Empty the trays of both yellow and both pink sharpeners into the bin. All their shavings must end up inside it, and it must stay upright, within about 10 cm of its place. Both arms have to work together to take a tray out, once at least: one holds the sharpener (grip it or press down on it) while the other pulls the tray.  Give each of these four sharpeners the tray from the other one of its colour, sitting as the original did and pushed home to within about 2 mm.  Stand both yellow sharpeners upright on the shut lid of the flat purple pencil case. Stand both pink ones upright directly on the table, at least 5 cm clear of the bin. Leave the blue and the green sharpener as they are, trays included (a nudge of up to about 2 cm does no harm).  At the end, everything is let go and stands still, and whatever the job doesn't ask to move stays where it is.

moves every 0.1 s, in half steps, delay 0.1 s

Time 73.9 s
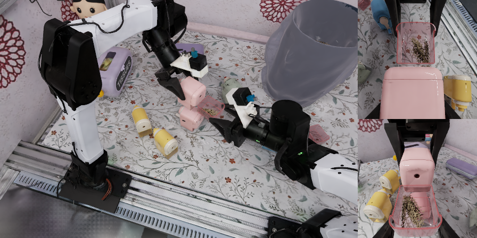C558 R521629336427530561564501576054 L499628352548575455434498425055

R515526487494502495490 L506496494
R514524490494504495490 L505496496
R514522490496504495490 L503496497
R514520490496504495490 L503496497
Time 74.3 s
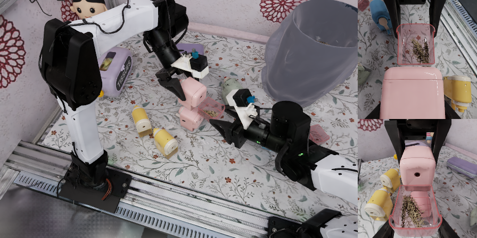C558 R522630336427530561564501577054 L500628351548575455433498425055

R512518492496504495490 L503496497
R508512498 L503498497
R505506503
R502504501
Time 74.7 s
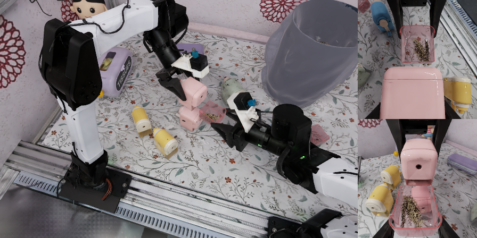C558 R523632334427532561564502576054 L500628351549574454433498425055

hold
hold
hold
hold
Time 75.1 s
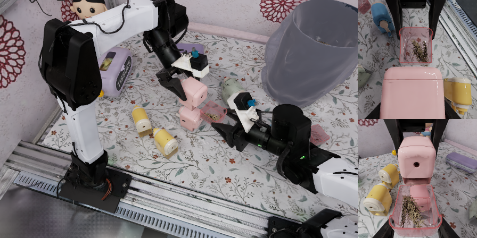C558 R523632335428533561565501576054 L500628351549574454433498425055

hold
R505488496 L506496513
R512478490 L510490524500496500490
R528450481 L527488561500492500490
R540426475 L541490592500486500490
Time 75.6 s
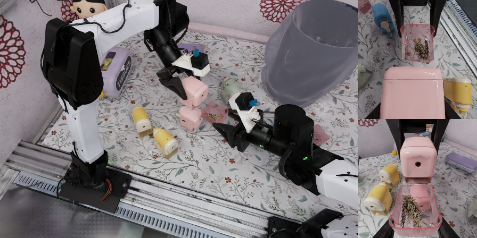C558 R525631333429533562566501575054 L501627352549574454434498425055

R564406484502504499490 L547532611498482501490
R577396493504506499490 L543572614497480503490
R600402507505512496490 L535606594497482503490
R611414514503514495490 L534616584502486499490
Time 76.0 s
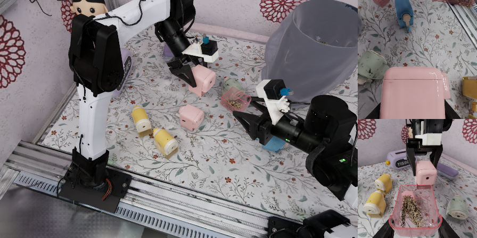C558 R538614333434528570572496569054 L508633367552574456440496420055

R617416521503514495490 L525614561507490496490
R615412521505512494490 L516614545507494496490
R611406522509510495490 L510606533507496496490
R608404523510508497490 L509594531509496495490
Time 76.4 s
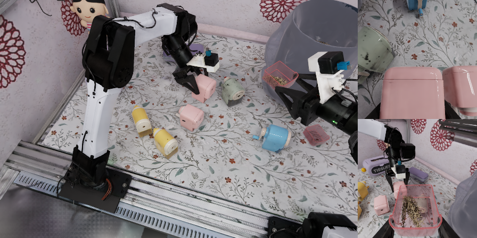C558 R561599338449525582583491555054 L511650372553573457443494418055

R604404533516506491490 L508572527509496495490
R601400542521504487490 L508554525509498495490
R588402563534500473490 L508536525507498496490
R583404579543498462490 L504526520
